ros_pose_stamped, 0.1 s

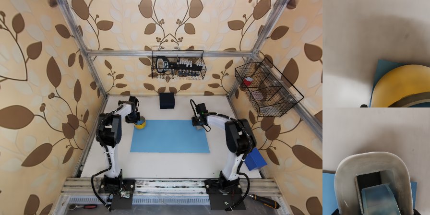R 426 -228 37, 48 -7 -87, 8 -99 12, 62. L 424 256 38, 19 3 -98, 16 -99 0, 11. Camera -145 50 881, 64 0 -76, 0 -100 0
right_pose: {position: {x: 0.4261, y: -0.2278, z: 0.0368}, orientation: {x: 0.966, y: 0.053, z: 0.248, w: 0.048}}
right_gripper: {position: 0.0617}
left_pose: {position: {x: 0.4236, y: 0.2561, z: 0.0381}, orientation: {x: -0.992, y: -0.079, z: -0.097, w: 0.007}}
left_gripper: {position: 0.0107}

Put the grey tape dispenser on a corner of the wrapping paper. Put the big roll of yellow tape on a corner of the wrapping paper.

right_pose: {position: {x: 0.4167, y: -0.2306, z: 0.0259}, orientation: {x: 0.969, y: 0.057, z: 0.235, w: 0.060}}
right_gripper: {position: 0.0226}
left_pose: {position: {x: 0.4208, y: 0.2569, z: 0.0292}, orientation: {x: -0.992, y: -0.084, z: -0.092, w: 0.012}}
left_gripper: {position: 0.0000}
